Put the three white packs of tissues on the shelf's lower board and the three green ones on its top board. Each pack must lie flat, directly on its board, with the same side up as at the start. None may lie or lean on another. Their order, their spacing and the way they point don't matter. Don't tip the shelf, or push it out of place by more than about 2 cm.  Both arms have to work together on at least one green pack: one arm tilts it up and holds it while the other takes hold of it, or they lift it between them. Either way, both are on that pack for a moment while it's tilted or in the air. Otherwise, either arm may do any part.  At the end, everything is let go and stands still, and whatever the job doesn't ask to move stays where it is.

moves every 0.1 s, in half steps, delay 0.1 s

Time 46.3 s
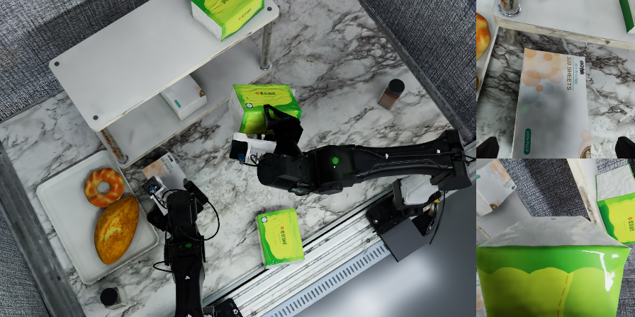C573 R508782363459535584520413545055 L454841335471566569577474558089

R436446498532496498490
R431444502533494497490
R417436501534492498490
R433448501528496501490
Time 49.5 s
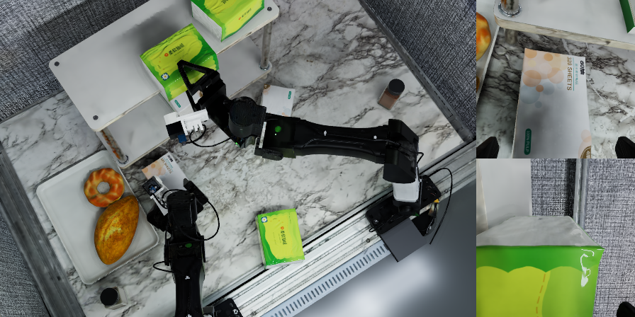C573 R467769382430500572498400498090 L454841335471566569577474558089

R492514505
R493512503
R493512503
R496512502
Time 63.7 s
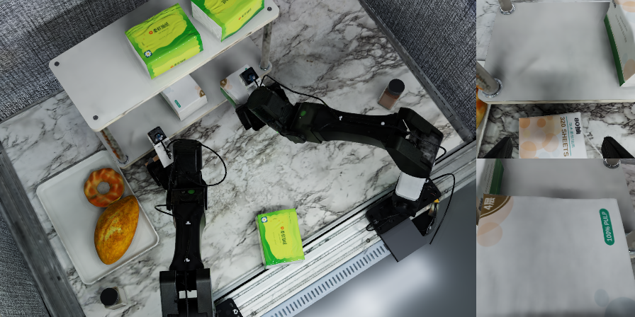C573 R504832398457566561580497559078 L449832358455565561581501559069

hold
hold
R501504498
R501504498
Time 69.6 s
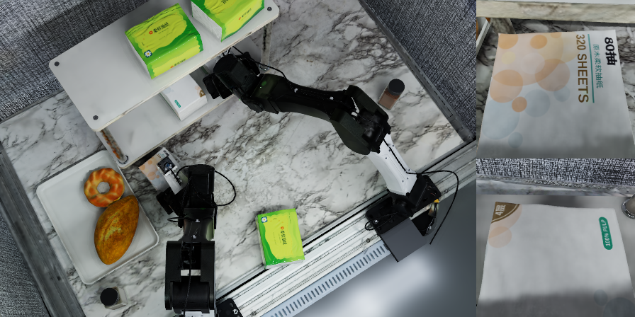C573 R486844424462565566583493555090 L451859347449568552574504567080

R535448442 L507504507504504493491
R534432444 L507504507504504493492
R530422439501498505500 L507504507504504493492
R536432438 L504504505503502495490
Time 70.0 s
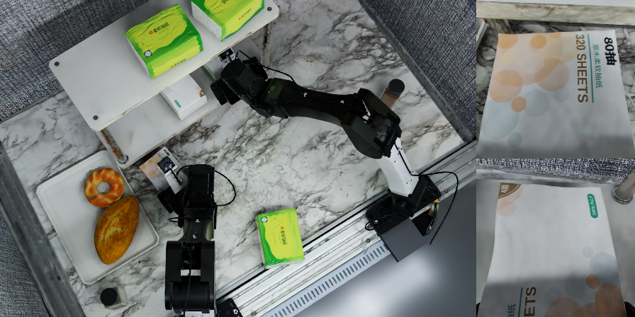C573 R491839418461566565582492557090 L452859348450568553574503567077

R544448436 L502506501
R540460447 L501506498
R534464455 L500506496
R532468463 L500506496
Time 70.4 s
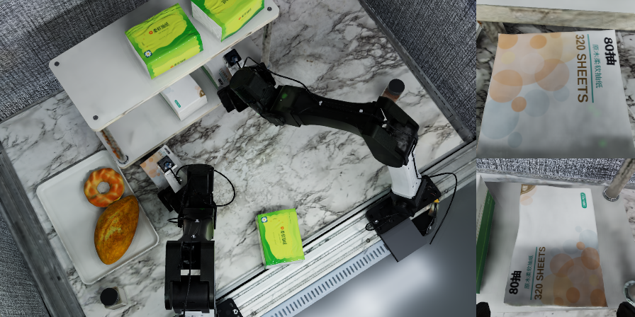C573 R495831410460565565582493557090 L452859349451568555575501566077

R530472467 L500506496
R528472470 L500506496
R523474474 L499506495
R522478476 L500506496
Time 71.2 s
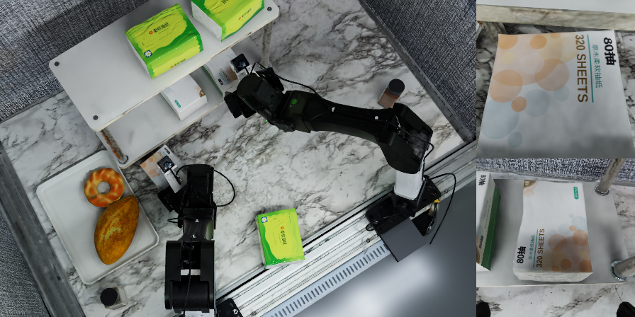C573 R500826404460565565582493557090 L452859349451568555575500567077

R515484483 L500504496
R513488487 L500504496
R512492488 L500504496
R512490488 L500504496
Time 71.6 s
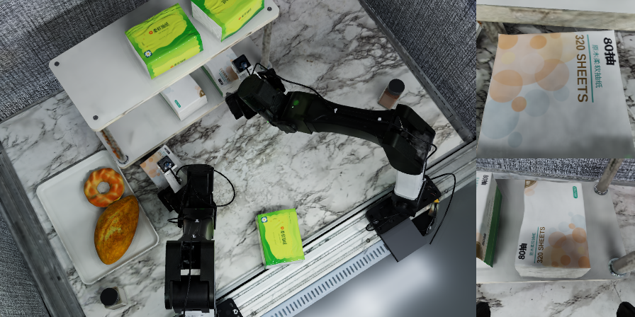C573 R500825403460565565582493557090 L452859349451568555575500567077

R512490488 L500504496
R508490491 L500504496
R505494496 L500504496
L500504496
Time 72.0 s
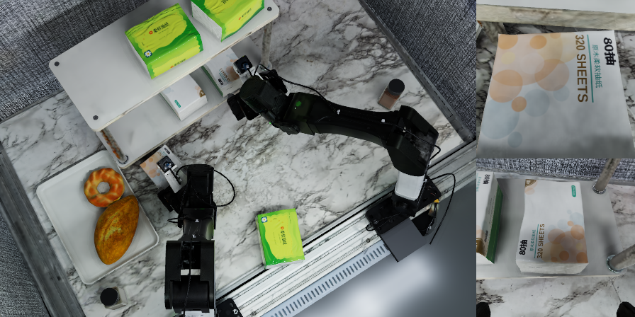C573 R502824402460565565582493557090 L452859349451568555575500567077

R503504499 L500504496
L500504496
L499502497
hold
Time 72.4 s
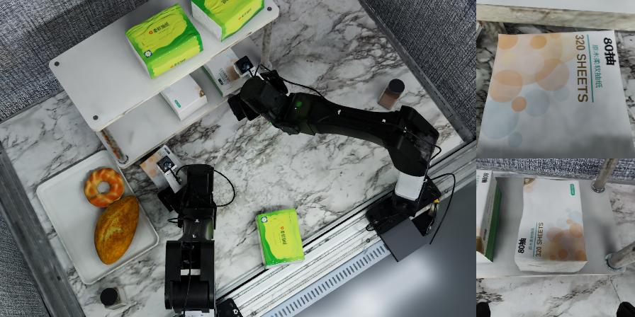C573 R502824402461565565582493557090 L452859349451568555575500567077

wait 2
L508492486
L516482477
L517444473
L516408477
L509370505510504504490
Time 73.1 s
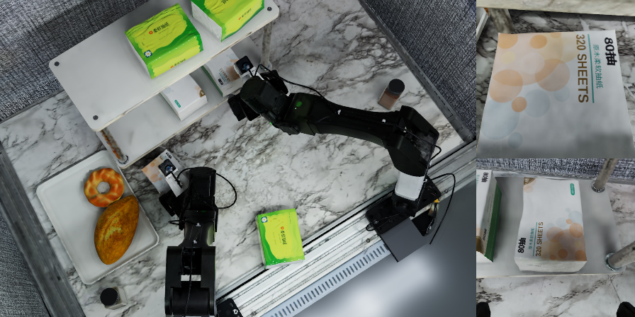C573 R502824402461565565582493557090 L453858344452571551574503567077

L500334542524508510490
L498354557530508512490
L491384565527510509490
L486416562518512509490
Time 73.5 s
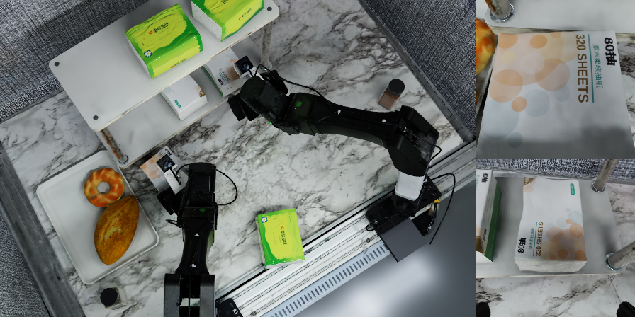C573 R502824402461565565582493557090 L454846344453571552575502566077

L485424566516514508490
L482424571520512510490
L484426568521512508490
L486428562523510509490
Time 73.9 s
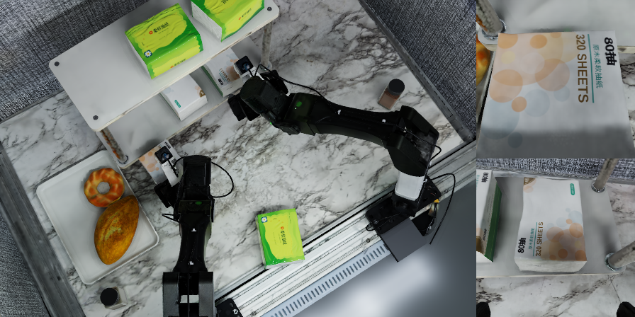C573 R502824402461565565582493557090 L453844348455573552578504562077

L486426562523510509490
L486424562524510510490
L486422562524508510490
L486422562524508510490
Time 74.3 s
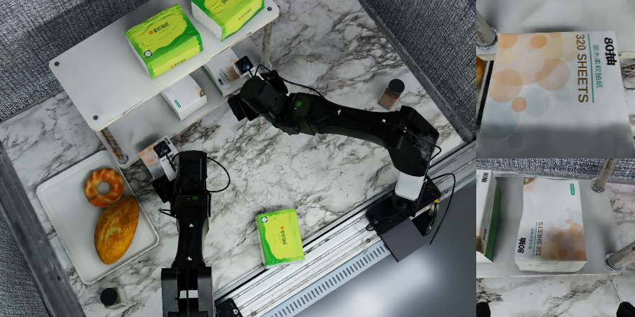C573 R502824402461565565582493557090 L452843350457574552580504560077

L487424555524506510490
L488428551525506508490
L489430545525504508490
L489430545527504509490
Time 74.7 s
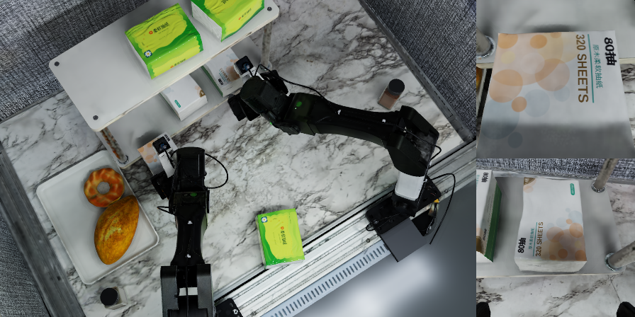C573 R502824402461565565582493557090 L452842352459574553581504558077

L489428545526502511490
L489428545526502511490
L490430543527502509490
L490442536524500507490
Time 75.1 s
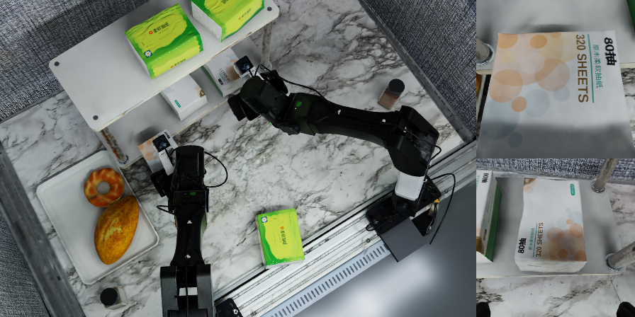C573 R502824402461565565582493557090 L452840354459573555582504557077

L491456523517498506490
L493468512513498506490
L496478507510498504490
L498488503
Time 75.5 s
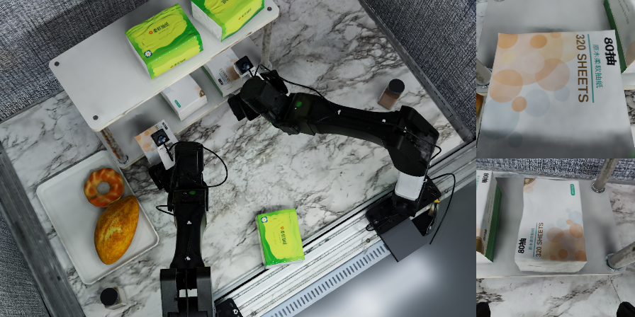C573 R502824402461565565582493557090 L451834357457567560582502557077

hold
L502508497
L502508497
L502508497
L502508497
L502508497
L502508497
L502508497
L502508497
L502508497
L485510521
L467512546
L452514571
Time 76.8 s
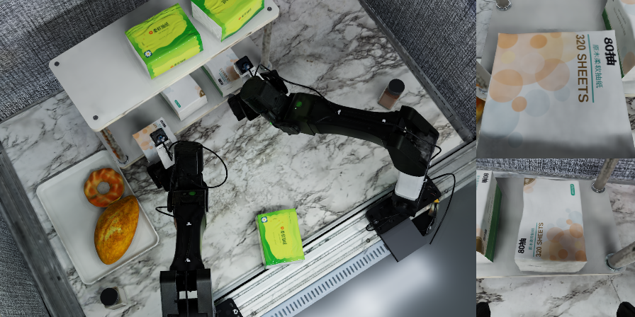C573 R502824402461565565582493557090 L449834358455565561581501558077

L462506566
L465504568504506498490
L466506571504506498490
L458512584502506497490
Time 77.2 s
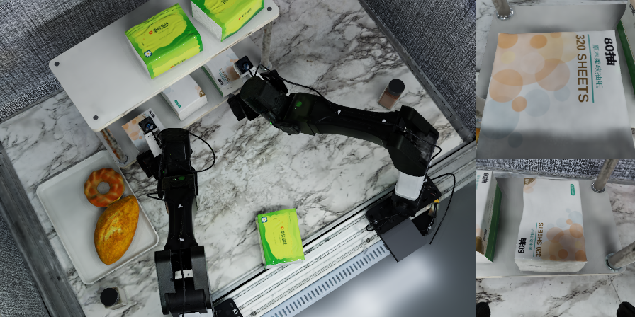C573 R502824402461565565582493557090 L442836367454566559580502560077

L465514568501506498490
L469522563501506498490
L469528563501506498490
L470532564501506498490
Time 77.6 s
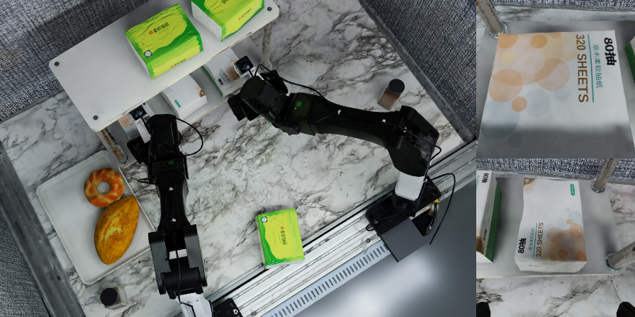C573 R502824402461565565582493557090 L435839376455566559580501560077

L472534558501506498490
L484526537501506498490
L492518528503506499490
L498516518503506499515
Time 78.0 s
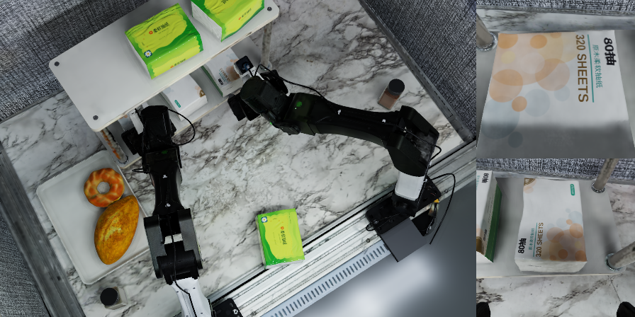C573 R502824402461565565582493557090 L431843382455566560580501560077

L501518514501506498515
L500518512499504497511
L501520505497504498500
L510510492495504497500
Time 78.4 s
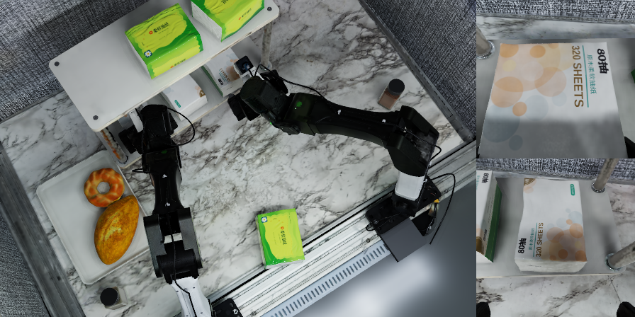C573 R502824402461565565582493557090 L431842384455564562581500559089

L519496481495504497500
L536476456495504497500
L551456433495504497500
L559442426
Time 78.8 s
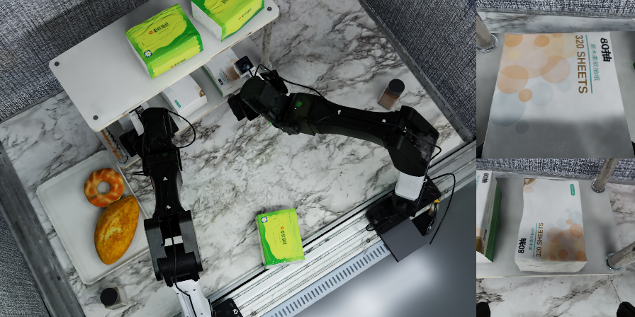C573 R502824402461565565582493557090 L433841380455565561581501559089

L558442428
L553460429
L535490442490498496500
L542514443488494497500
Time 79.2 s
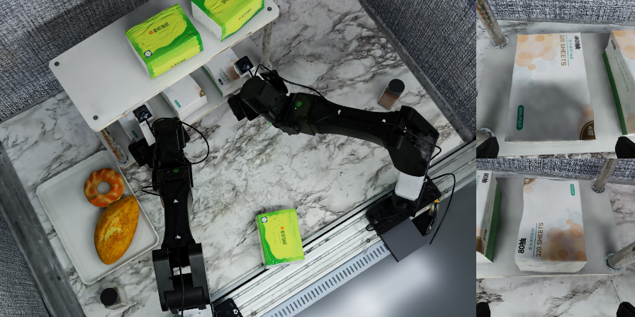C573 R502824402461565565582493557090 L441828371456563564582499557089

L553528441487490499500
L566534435486488501500
L571528433484490500500
L564522434482492498500
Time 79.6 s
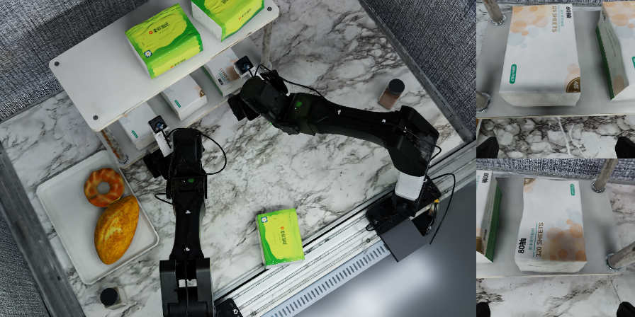C573 R502824402461565565582493557090 L451830364455565561581502558089

L561524432478494498500
L563528428473498498500
L567532426472502497500
L568534424469504497500
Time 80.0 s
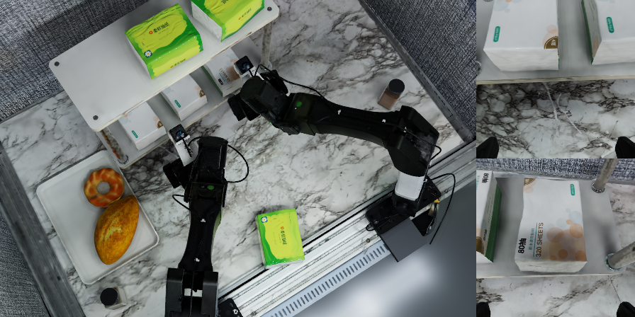C573 R502824402461565565582493557090 L463831357457569558582504557089

L567532421467506496500
L567530421467506496500
L567526421467506496500
L568522424467506496500
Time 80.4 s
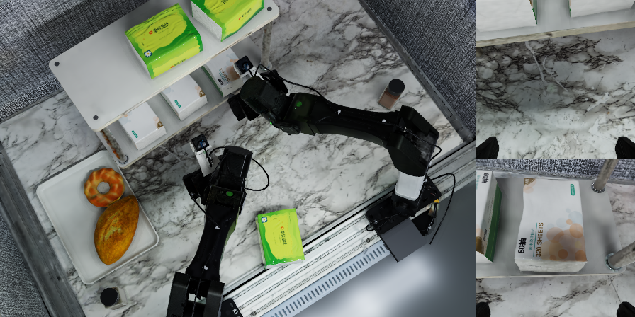C573 R502824402461565565582493557090 L476834349462576552586508551089

L567518426467508496500
L569512430468508495500
L570512428466510494500
L571514426465510492500
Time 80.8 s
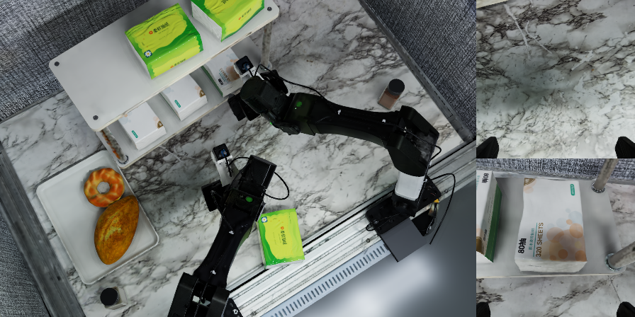C573 R502824402461565565582493557090 L488836341466582546589512544089

L572518424464510494500
L571522422463510496500
L571526422462510498500
L567526421461510499500
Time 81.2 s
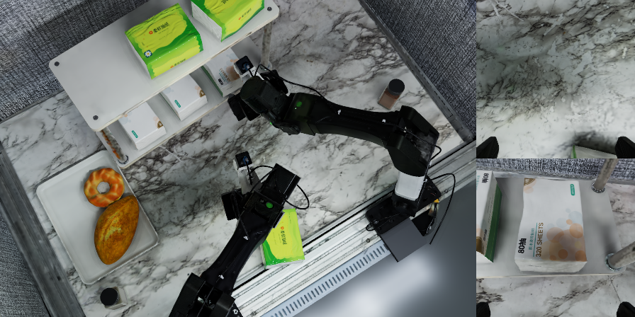C573 R502824402461565565582493557090 L501836333474588540593512535089

L565522420461508499500
L565520420461508499500
L557518422462508500500
L537518436467504503500
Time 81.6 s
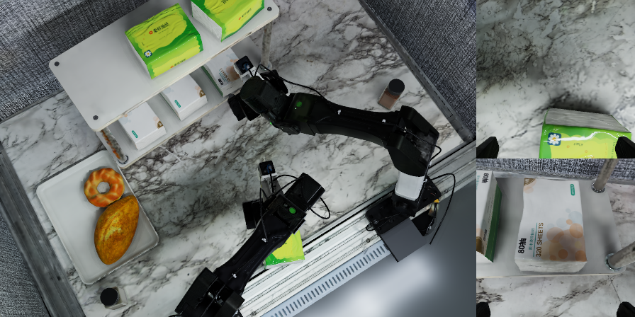C573 R502824402461565565582493557090 L514837326480593532596512526089

L525520440469502505500
L519520446474502505500
L520520449475504506500
L518518452475504506500
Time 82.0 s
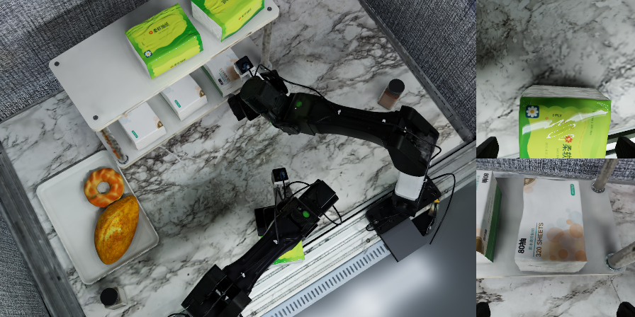C573 R502824402461565565582493557090 L521839321483595526597511521089

L513516459477502507500
L507516462480500506500
L504514463481500507500
L504514463481500507500
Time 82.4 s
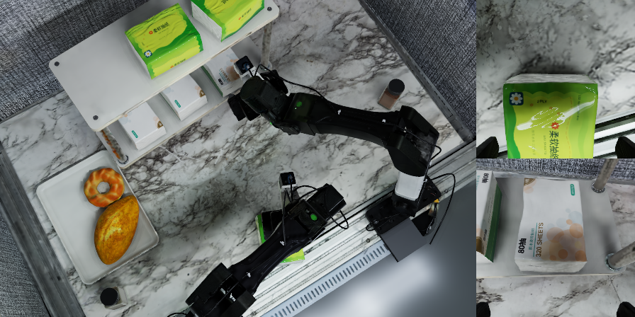C573 R502824402461565565582493557090 L525840318485596523598511518089

L504514463480500509500
L503514464480500509500
L495514469482500510500
L492512471483498508500
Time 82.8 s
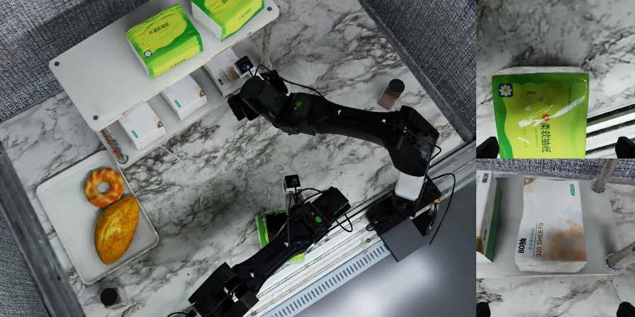C573 R502824402461565565582493557090 L527840316486597521598511517089

L488510474485498509500
L487510476485498509500
L487510476485498509500
L487510476485498509500
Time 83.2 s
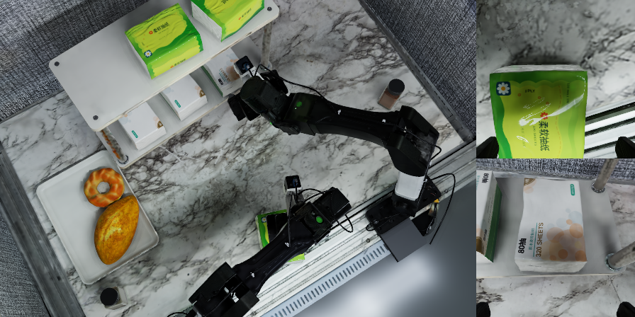C573 R502824402461565565582493557090 L528840316486597520598511517089

L487510478488500509500
L490506482490500508500
L493502489494500506500
L497500493
